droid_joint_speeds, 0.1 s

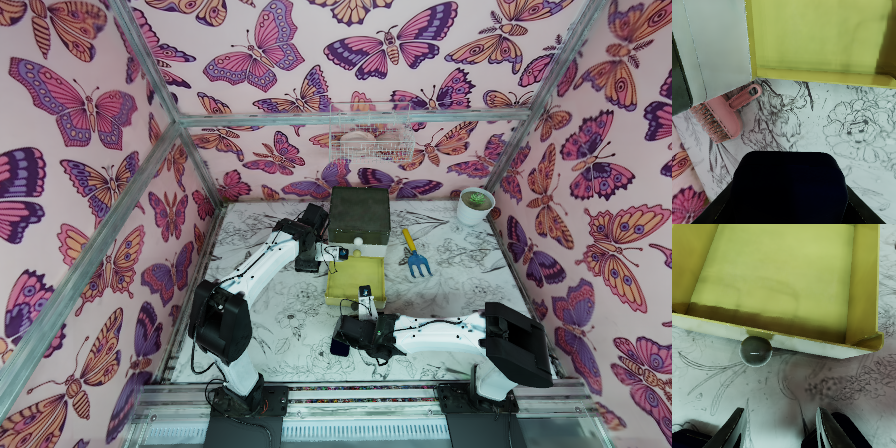R joints 72 97 56 -32 37 60, 199 -17 70, 63 3 -78, 9 -100 4, 48. L joints -27 100 86 -57 -8 71, 364 144 156, 34 -3 -94, -94 10 -34, 59. Camera -105 61 898, 63 0 -78, -1 -100 -2

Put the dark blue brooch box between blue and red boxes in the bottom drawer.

[-0.17, -0.38, -0.17, -0.23, -0.53, -0.63, 0.11, 0.00, 0.00, 0.00, 0.00, 0.00, 0.00, 0.82]
